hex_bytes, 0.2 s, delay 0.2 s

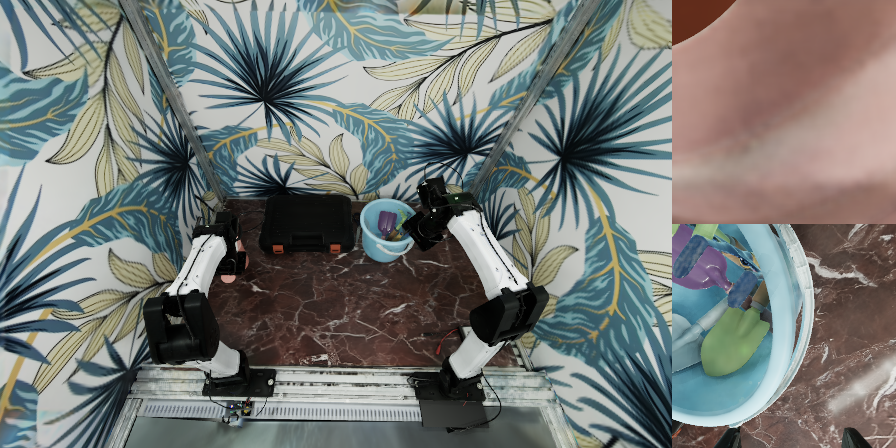R 257 652 462, -12 95 27, 60 29 -74, 52. L -324 752 391, -22 97 8, 97 21 13, 36. Camera 886, 2 78 62, 100 -3 0

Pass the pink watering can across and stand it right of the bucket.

7997EE7D18A283365B7058518CE7897B18479C6FFF
